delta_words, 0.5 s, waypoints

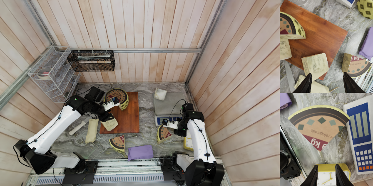R 236 751 293, -16 98 10, 27 -5 96, 28. L -182 651 361, 41 88 24, 51 0 -86, 57. Camera 890, 0 77 63, 100 0 0

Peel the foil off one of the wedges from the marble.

R left 2 down 4 near 9 tipnear 3 open 1 L left 1 down 1 near 1 tipleft 1 close 1
